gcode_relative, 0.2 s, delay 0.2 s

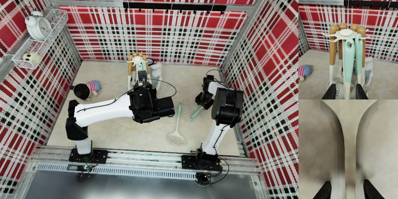R 359 -361 17, 9 -10 -99, -67 -74 1, 43. L 241 21 365, 97 20 -14, 20 -98 0, 30. Camera -196 -35 885, 56 3 -83, 6 -100 1

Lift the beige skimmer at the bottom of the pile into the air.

T1 G91 G1 X-0.6 Y-0.2 Z-0.1 A-0.1 B0.1 C0.0 S0.0
T2 G91 G1 X-9.1 Y14.8 Z14.3 A-0.3 B2.9 C-3.3 S55.0
